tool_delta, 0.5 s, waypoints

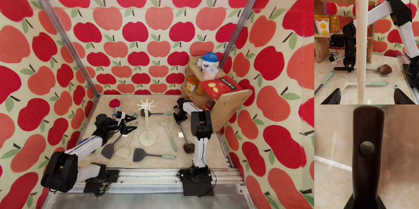R 185 872 529, -10 99 1, 95 10 29, 21. L -140 642 381, 99 1 16, 16 -6 -99, 69. Camera 903, 0 77 64, 100 0 0

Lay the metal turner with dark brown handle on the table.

R481506510495492502479 L500500500500500500501
